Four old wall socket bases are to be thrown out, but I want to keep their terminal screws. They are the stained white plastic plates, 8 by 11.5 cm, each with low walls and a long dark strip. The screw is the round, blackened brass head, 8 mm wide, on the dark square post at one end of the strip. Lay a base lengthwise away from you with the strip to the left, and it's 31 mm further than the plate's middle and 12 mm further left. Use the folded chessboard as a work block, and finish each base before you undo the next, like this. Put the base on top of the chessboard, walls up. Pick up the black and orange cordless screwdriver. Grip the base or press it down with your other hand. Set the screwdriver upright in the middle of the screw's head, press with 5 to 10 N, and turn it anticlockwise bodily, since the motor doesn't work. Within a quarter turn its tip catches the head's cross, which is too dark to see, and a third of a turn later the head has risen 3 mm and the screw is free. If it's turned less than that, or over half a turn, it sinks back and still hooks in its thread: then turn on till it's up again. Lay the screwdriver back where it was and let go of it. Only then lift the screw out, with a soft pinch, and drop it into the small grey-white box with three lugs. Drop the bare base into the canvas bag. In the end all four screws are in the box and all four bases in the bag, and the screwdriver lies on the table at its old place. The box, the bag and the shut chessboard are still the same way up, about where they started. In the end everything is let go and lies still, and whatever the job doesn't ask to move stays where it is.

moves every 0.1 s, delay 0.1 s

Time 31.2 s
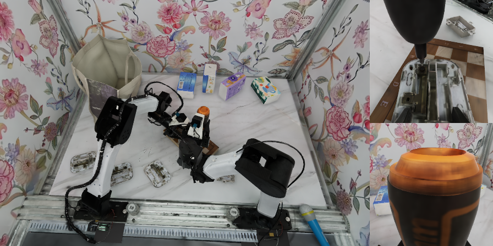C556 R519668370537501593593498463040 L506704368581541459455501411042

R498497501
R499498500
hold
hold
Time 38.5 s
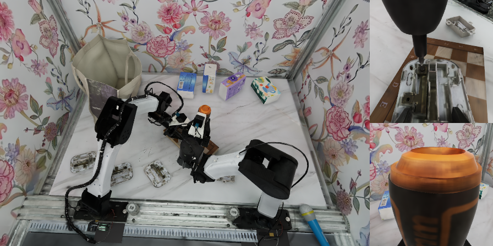C556 R519665369537501593593504463040 L506704368581541459455501411042

R500507500498500496490
R499505500498500496490
R500502500
hold
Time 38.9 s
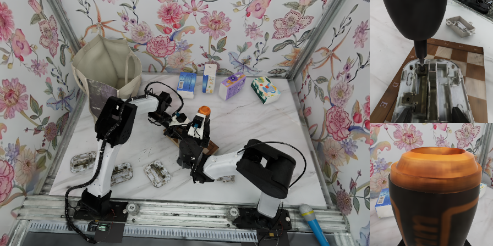C556 R519667369538501593593501462040 L506704368581541459455501411042

hold
hold
hold
hold
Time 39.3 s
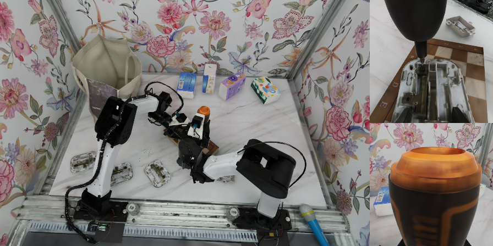C556 R519667369538502593593499462040 L506704368581541459455501411042

hold
R499498501
R498498501
R498498501
R498498501
R498498501
R498499501
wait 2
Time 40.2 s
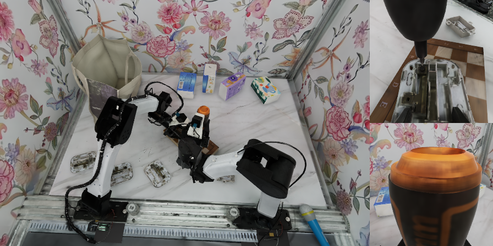C556 R518667369538501593593500462040 L506704368581541459455501411042

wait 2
R498507501499500499490
R497514502498500497490
R497518502498500495490
R498519502497500494490
R496515502498497495490
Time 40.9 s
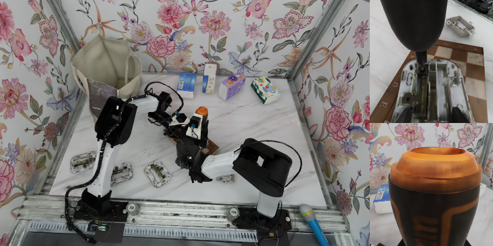C556 R517669370538502592592497462040 L506704368581541459455501411042

R493517503497493495490
R492517501496483495490
R492518499496474495490
R490522496494461495490
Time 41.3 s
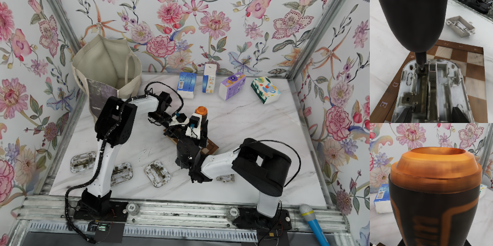C556 R517669370531502595595495469040 L506704368581541459455501411042

R488526494492454495490
R486531490490450495490
R484535486489449494490
R483537482488448494490
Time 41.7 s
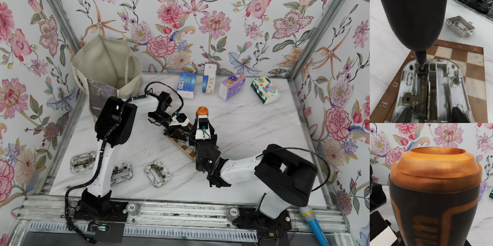C556 R516669370494502600600497506040 L506704368581541459455501411042

R483538477487446495490
R483534474488446496490
R484530471489445498490
R488527478490451498490
